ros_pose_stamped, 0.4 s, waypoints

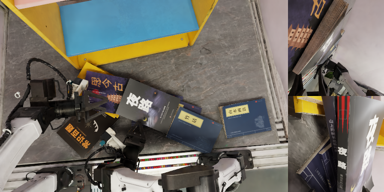R 154 21 53, 84 -27 -47, 38 -31 87, 52. L 240 129 130, 5 -94 -33, 34 -29 89, 68. Camera 142 -7 756, 18 -1 -98, -9 -100 0
right_pose: {position: {x: 0.1544, y: 0.0209, z: 0.0527}, orientation: {x: 0.734, y: 0.441, z: 0.341, w: 0.387}}
right_gripper: {position: 0.0522}
left_pose: {position: {x: 0.2399, y: 0.1286, z: 0.1297}, orientation: {x: 0.799, y: 0.158, z: -0.080, w: 0.574}}
left_gripper: {position: 0.0679}

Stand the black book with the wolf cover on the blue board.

right_pose: {position: {x: 0.1557, y: 0.0175, z: 0.0632}, orientation: {x: 0.711, y: 0.448, z: 0.346, w: 0.417}}
right_gripper: {position: 0.0508}
left_pose: {position: {x: 0.2357, y: 0.1249, z: 0.1354}, orientation: {x: 0.789, y: 0.158, z: -0.100, w: 0.585}}
left_gripper: {position: 0.0671}
